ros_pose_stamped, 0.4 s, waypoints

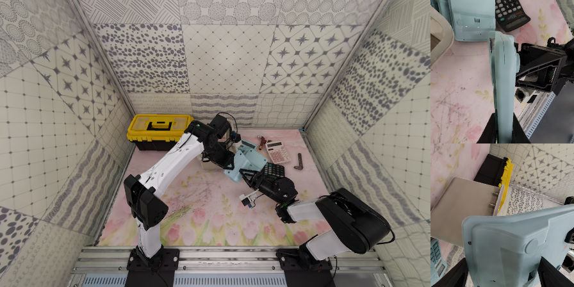R 305 -70 158, 60 80 0, -28 21 94, 78. L 295 -5 235, -4 -52 -85, -67 -62 41, 15. Camera -44 60 799, 63 0 -77, 0 -100 0
right_pose: {position: {x: 0.3047, y: -0.0697, z: 0.1585}, orientation: {x: 0.102, y: 0.699, z: 0.622, w: 0.339}}
right_gripper: {position: 0.0782}
left_pose: {position: {x: 0.2951, y: -0.0050, z: 0.2345}, orientation: {x: 0.896, y: -0.352, z: 0.079, w: 0.259}}
left_gripper: {position: 0.0147}

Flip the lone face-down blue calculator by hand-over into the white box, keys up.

right_pose: {position: {x: 0.3045, y: -0.0693, z: 0.1595}, orientation: {x: 0.103, y: 0.698, z: 0.622, w: 0.341}}
right_gripper: {position: 0.0568}
left_pose: {position: {x: 0.2962, y: -0.0031, z: 0.2439}, orientation: {x: 0.897, y: -0.344, z: 0.102, w: 0.257}}
left_gripper: {position: 0.0000}
